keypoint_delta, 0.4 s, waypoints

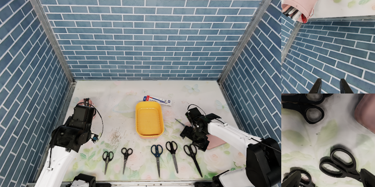R 295 833 345, -1 100 3, 79 3 -62, 86. L -308 623 333, -62 59 52, -40 33 -86, 26. Camera 887, 1 77 64, 100 -2 0

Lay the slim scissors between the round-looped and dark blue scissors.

R502495500499504412511496573 L500500500502498504498501496
